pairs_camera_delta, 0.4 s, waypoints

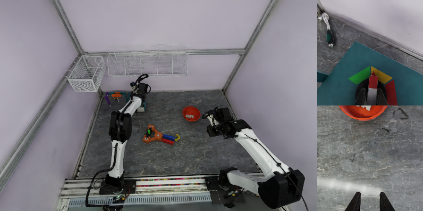R 322 159 806, -9 26 96, 98 -17 13, 23. L -178 -69 1024, -37 -11 92, 86 -43 29, 13. Camera 873, 0 -63 -78

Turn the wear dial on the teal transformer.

R: position x=+0 y=+0 z=+0 grip=+1 | L: position x=+6 y=+5 z=-3 rotation rx=+6.4 ry=-3.2 rz=-18.0 grip=-1
